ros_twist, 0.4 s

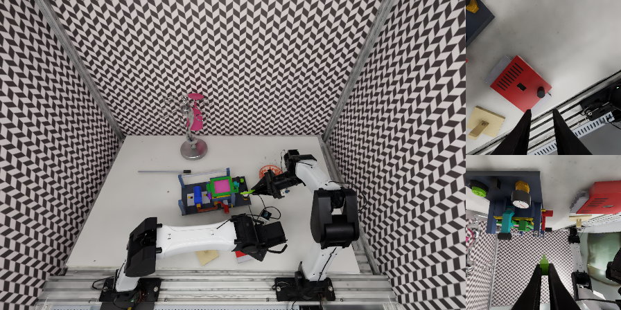R 308 -142 153, -7 87 -49, -99 -11 -7, 11. L 120 -130 97, 22 -16 -96, -51 -86 3, 31. Camera -107 -60 880, 63 0 -77, 0 -100 -1

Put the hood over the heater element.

right_twist: {linear: {x: 0.000, y: 0.000, z: 0.000}, angular: {x: 0.00, y: 0.00, z: 0.00}}
right_gripper: {position: 0.000}
left_twist: {linear: {x: 0.002, y: -0.001, z: -0.010}, angular: {x: 0.01, y: 0.02, z: 0.01}}
left_gripper: {position: 0.032}
